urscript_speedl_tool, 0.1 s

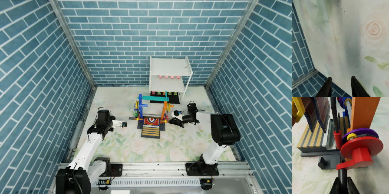R 196 832 432, -88 48 6, 10 5 99, 13. L -230 774 413, 6 75 66, -8 66 -74, 32. Camera 892, 0 78 63, 100 0 0

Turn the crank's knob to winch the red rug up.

speedl(in_tool([-0.005, 0.019, 0.004, 0.00, 0.00, 0.00]), a=5) # right
rq_move(255) # right
speedl(in_tool([0.000, 0.000, 0.000, 0.00, 0.00, 0.00]), a=5) # left
rq_move(164) # left
